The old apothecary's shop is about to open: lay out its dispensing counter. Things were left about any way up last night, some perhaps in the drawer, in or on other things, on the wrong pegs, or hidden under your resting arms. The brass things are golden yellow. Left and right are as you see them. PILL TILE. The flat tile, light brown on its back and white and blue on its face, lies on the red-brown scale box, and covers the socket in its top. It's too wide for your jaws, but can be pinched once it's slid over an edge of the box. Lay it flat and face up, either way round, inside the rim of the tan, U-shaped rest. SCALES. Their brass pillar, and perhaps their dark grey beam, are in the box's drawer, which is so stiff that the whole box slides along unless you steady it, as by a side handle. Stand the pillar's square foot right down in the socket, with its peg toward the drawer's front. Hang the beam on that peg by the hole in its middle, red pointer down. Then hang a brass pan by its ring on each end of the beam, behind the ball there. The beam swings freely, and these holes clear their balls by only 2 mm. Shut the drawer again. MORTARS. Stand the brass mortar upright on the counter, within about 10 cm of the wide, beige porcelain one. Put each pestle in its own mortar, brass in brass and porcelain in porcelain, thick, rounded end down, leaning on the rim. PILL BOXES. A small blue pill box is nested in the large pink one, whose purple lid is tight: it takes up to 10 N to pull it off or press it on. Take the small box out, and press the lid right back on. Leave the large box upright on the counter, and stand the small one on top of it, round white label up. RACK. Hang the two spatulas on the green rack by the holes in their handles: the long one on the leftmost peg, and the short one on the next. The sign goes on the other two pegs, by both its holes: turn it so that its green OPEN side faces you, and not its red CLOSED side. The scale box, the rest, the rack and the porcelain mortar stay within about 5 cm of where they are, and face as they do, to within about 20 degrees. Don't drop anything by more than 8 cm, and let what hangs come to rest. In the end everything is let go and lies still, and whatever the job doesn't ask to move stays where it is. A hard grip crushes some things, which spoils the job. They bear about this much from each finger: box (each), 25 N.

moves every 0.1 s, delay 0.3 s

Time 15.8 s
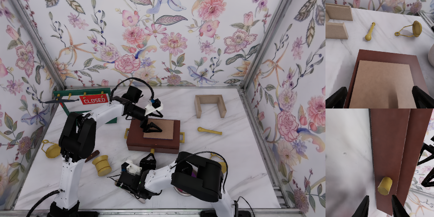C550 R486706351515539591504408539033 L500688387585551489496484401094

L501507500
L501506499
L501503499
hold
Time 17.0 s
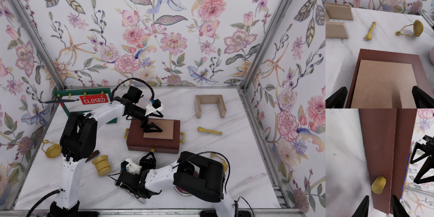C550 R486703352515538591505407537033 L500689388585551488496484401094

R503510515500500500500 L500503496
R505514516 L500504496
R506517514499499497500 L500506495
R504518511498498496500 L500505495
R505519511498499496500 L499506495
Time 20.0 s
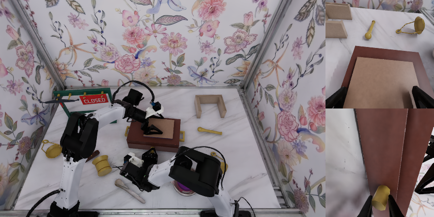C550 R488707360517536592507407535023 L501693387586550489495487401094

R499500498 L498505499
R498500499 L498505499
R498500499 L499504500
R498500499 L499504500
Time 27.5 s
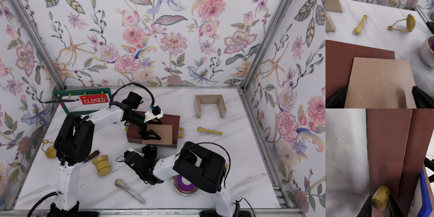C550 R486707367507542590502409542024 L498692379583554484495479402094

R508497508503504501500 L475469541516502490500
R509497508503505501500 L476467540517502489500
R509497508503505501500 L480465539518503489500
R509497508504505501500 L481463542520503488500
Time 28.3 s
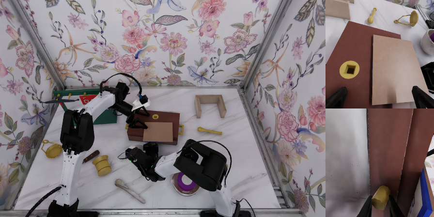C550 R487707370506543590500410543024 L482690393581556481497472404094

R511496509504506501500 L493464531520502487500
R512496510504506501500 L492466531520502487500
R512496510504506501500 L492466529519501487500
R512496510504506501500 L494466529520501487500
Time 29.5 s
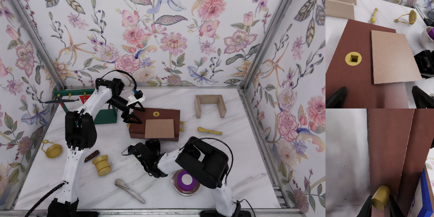C550 R489707375505544590499410544024 L477688397581555479493473404094

R510496504504507502500 L492471527519498489500
R509496504504507502500 L492475524516498491500
R509496504504507501500 L492478519513498494500
R509496504504507501500 L494482513509498496500
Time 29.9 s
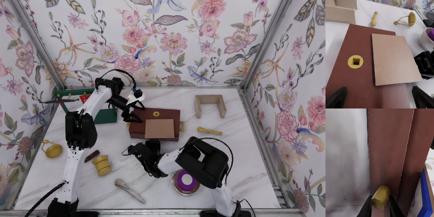C550 R489707375504543590499410543024 L477686398582554480492476403094

R507496503504506501500 L497490505505499498500
R506496502503505501500 L501496499
R504496502503504500500 L504500495
R502496501502502500500 L508503492497502501500
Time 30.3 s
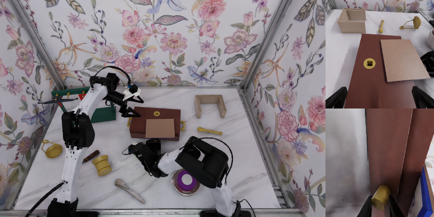C550 R490707375506543590500410543024 L475681404586549488492489401094

R500496500 L513504490497503501500
R498497500 L511504491497503501500
R497497500 L511504492497502501500
R497497500 L508504494
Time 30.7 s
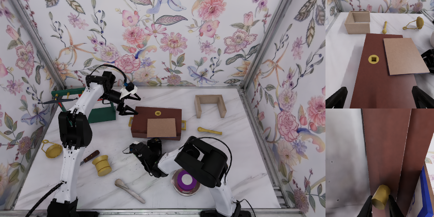C550 R492707376510541591503409541023 L471679407587548492495493400094

R497497500 L503503498
R497497500 L499500502
R497497500 L498498503
R497497500 L498498503
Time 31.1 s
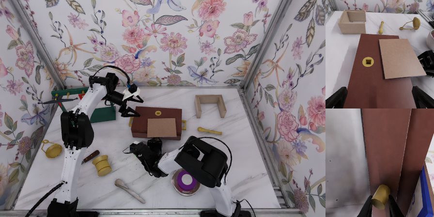C550 R492707376510541591503409541023 L475680404587548488492489401094

R498497500 L499498502
R498497500 L499498501
R498497500 L499498501
R498497500 L499498501
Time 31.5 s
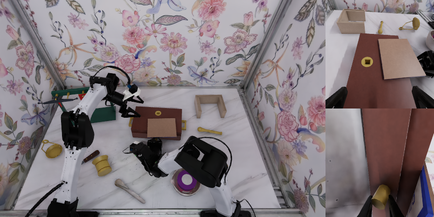C550 R492707376510541591503409541023 L475681404587548488492488401094

R498497500 L499498501
R498497500 L499498501
R498497500 L499498501
R498498498500500501514 L501496498
R498499497500500501506 L503494494
R497500497 L504492491
R493503496498497502500 L505492490
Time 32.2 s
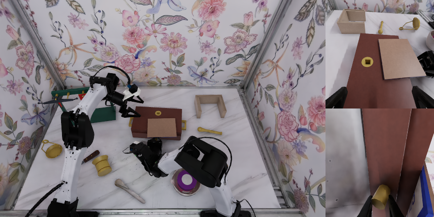C550 R492707376510540591502409540025 L475681404587548488493489401094

R493503496498497502500 L505492488
R492503496498497502500 L506494484
R492503491498497502500 L501492478
R493503486498497502500 L496489475
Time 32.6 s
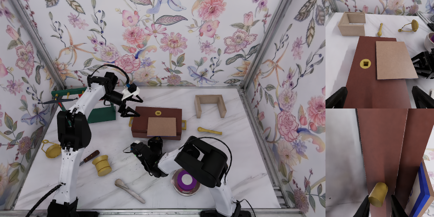C550 R493706376513538591502408539030 L474677401587548489494490401094

R493502479498498502500 L491487473
R494502474498498502500 L488486473
R496502470 L490491479
R500504468497499499500 L491496485
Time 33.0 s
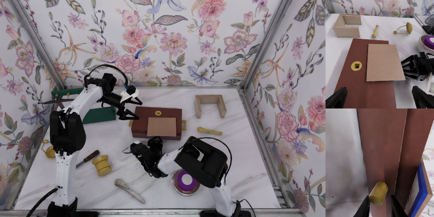C550 R493706375513538592503408538030 L474673393587548489494488401094

R503508475497499497500 L493503492
R507505483501502495500 L495507493
R510500491506505494500 L495506493
R509501494505504494500 L496505494
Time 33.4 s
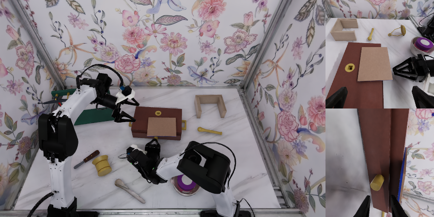C550 R490702368510536593506407535030 L471667387587548490493491401094

R507501495506503494500 L496503496
R506502496506503493500 L497504497
R506503497506503492500 L497505497
R504505497505502492500 L497506497
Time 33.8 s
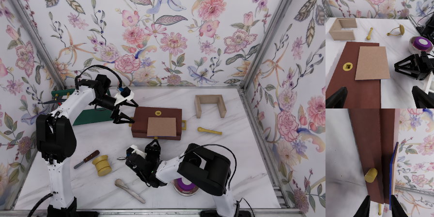C550 R491699366515529594507404528030 L471667385587548489493490401094

R503511496503501492500 L497506497
R503512496502500491500 L497506497
R502511497503500491500 L497506498
R501511498503500491500 L498506498
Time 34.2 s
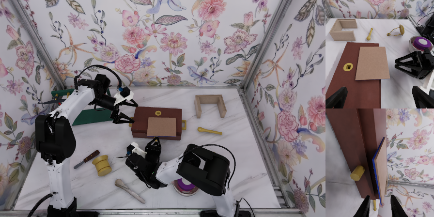C550 R493693367521518596508402517030 L470666385587548490493491401094

R499512498500499492500 L498506498
R498513497498498493500 L498506498
R497514497497497494500 L499505499
R496516497496496494500 L499504500
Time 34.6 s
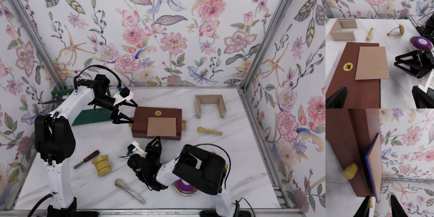C550 R494692367525511596506401510030 L470666385587548490493492401094

R496517497496496494500 L499504500
R496518497495495494500 L500503500
R496517498496495494500 L500504500
R497514499496496495500 L500503501
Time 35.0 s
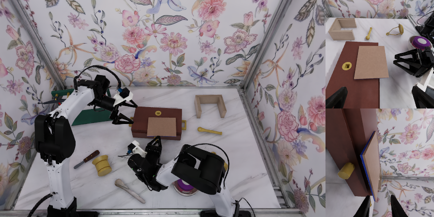C550 R495691367527509596506400508030 L470667384587548489493491401094

R497509500497497497500 L500503501
R497503500 L500502501
R498501500 L500502501
L500502501
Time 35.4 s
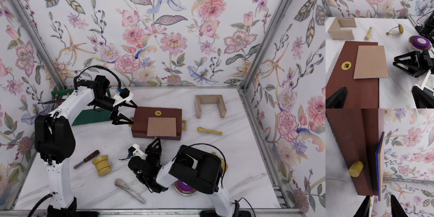C550 R494695366526510596500401511030 L470667384587548489493491401094

hold
hold
hold
R500498500
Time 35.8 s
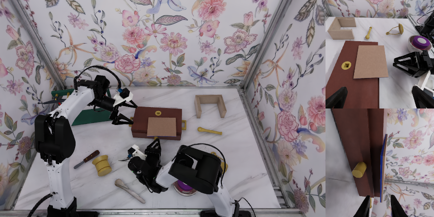C550 R494696366524512596499401512030 L470667384587549489493491401094

R500498500
R499498500
R499498500
R500498500
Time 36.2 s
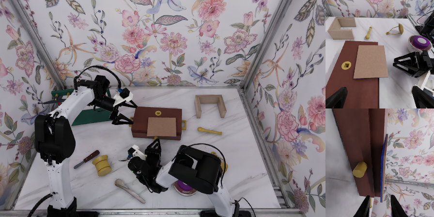C550 R494696366524512596499401513030 L470667384587549489493491401094

R499497506501500501500
R499497511501499502500
R499498516501498502500
R499499519500497501500
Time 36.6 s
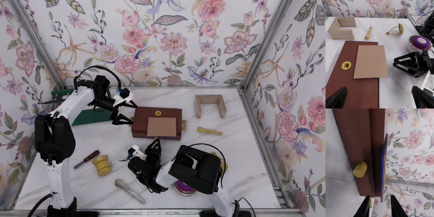C550 R494696366524512596499401512030 L470667384587549489493490401094

R501501521
R500501520
R499501517
R498500515
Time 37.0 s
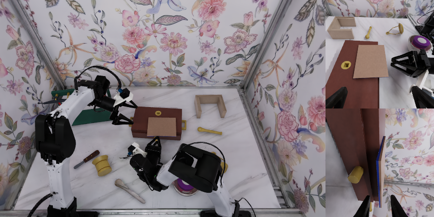C550 R494695369522512597501401512030 L470668384587549489493490401094

R499500514
R499500514
R500500514
R500500514
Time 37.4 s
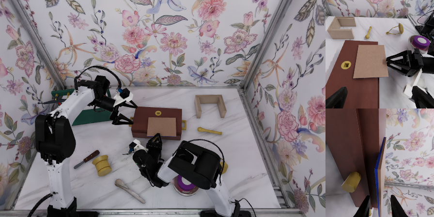C550 R494695373522512597501401512030 L470668384587549489493490401094

R500500511
R499500508
R498500506
R498500505
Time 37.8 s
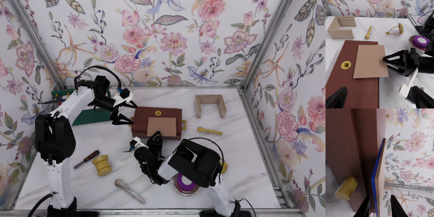C550 R495695376522513597501401513030 L470668384587549489493490401094

R499500505
R499501505
R500501504
R500500503501499501471
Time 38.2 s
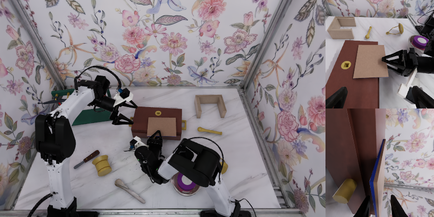C550 R495695377521513597501401513030 L470668384587549489493490401094

R500499501501499501471
R500499500501500501489
R501504499499500499495
R501504499499499500495
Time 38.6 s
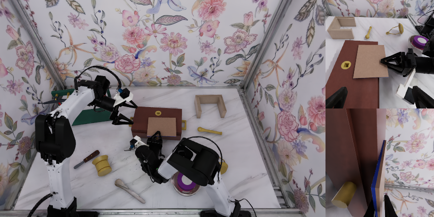C550 R494695378521512597501401512009 L470668384587549489493490401094

R501504499499499500495
R501504499
R501504499
R501504499
R501504499
R501504499
R501504499
R501504499
R501504499
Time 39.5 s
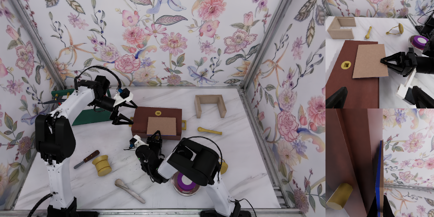C550 R494694378521511597502401511006 L470668384587549489493490401094

R501504499
R501504499
R501504499
R501504499
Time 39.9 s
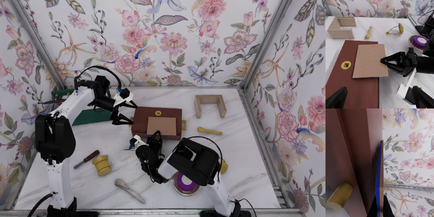C550 R494694378521511597502401511006 L470668384587549489493490401094

R501504499
R501493499
R501482499
R511472505499499501495
R520462511501498504495
R530461518502498507495
R536461524504498510495
R535461524506498512495
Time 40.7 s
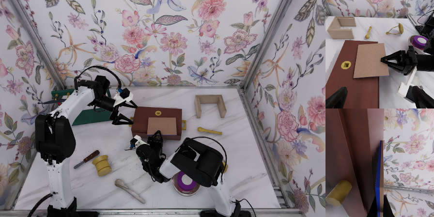C550 R496693378518514597500401514006 L470668384587549489493490401094

R532460524507496513495
R529459524508495513495
R529457526509494513495
R517459519510495511495
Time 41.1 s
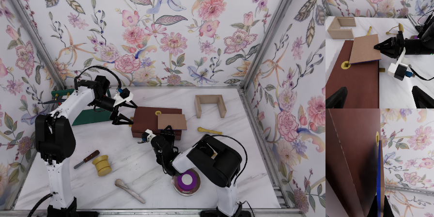C550 R509691384516520597505402519006 L470668384587549489493490401094

R516456519511494511495
R518453521512494511495
R523450524513494512495
R527449525513495511495
